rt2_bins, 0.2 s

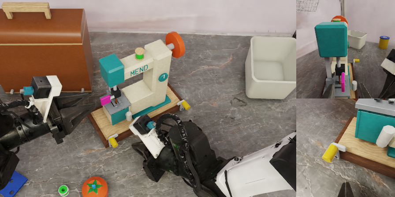R 287 -3 46, 51 71 -49, 81 -59 -2, 0. L 332 110 171, 50 -87 0, -87 -50 -1, 28. Camera -29 0 681, 59 -4 -81, -2 -100 4

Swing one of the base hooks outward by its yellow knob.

0 138 140 125 126 129 128 255 128 128 128 128 128 128 177
